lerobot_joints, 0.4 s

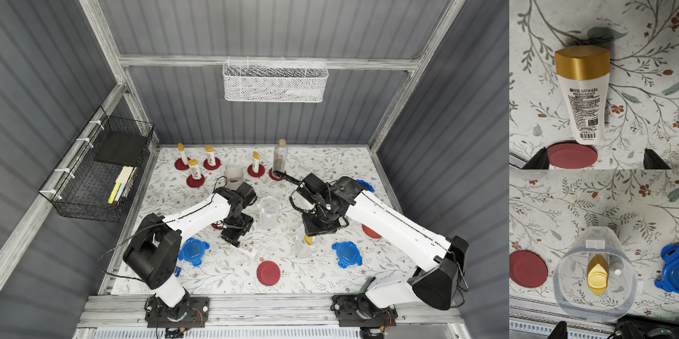R joints 42 82 79 -81 0 33, 188 -135 187, 5 6 -100, 16 -99 -5, 37. L joints -37 95 65 -58 11 -97, 215 101 79, -8 -18 -98, 86 -51 2, 68. Camera -125 66 893, 63 -2 -78, -1 -100 1
{"right_j1.pos": 42.1, "right_j2.pos": 82.5, "right_j3.pos": 78.7, "right_j4.pos": -81.5, "right_j5.pos": 0.4, "right_j6.pos": 32.9, "right_grip.pos": 39, "left_j1.pos": -36.9, "left_j2.pos": 94.8, "left_j3.pos": 65.4, "left_j4.pos": -58.1, "left_j5.pos": 10.8, "left_j6.pos": -97.0, "left_grip.pos": 70}

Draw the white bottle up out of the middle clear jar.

{"right_j1.pos": 41.7, "right_j2.pos": 87.6, "right_j3.pos": 69.8, "right_j4.pos": -71.1, "right_j5.pos": 0.4, "right_j6.pos": 33.1, "right_grip.pos": 38, "left_j1.pos": -33.7, "left_j2.pos": 99.2, "left_j3.pos": 55.4, "left_j4.pos": -43.9, "left_j5.pos": 16.7, "left_j6.pos": -94.2, "left_grip.pos": 71}
